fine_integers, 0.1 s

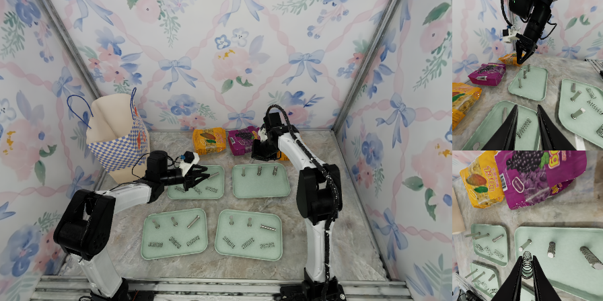R 496 -169 121, 32 38 -87, -3 -91 -41, 16. L 398 34 157, 29 -92 -25, -95 -30 2, 30. Camera -103 -56 878, 64 1 -76, -3 -100 -3
49629,-16853,12099,-26908,1393,-4384,1642,39825,3400,15721,16504,-11883,12520,2976

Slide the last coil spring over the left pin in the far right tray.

49560,-16708,10508,-26869,2480,-4022,0,39825,3400,15721,16504,-11883,12520,3102
